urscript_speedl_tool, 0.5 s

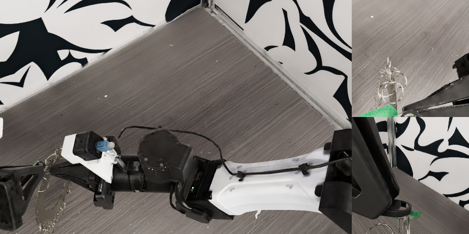R -188 534 213, -100 4 5, 5 -1 100, 2. L -215 492 191, 36 62 69, 93 -30 -22, 17. Camera 753, 0 86 50, 100 0 0

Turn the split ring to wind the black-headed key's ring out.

speedl(in_tool([0.000, -0.003, 0.006, -0.03, 0.19, -0.01]), a=5) # right
rq_move(255) # right
speedl(in_tool([-0.010, -0.018, 0.005, -0.17, 0.02, -0.26]), a=5) # left
rq_move(253) # left
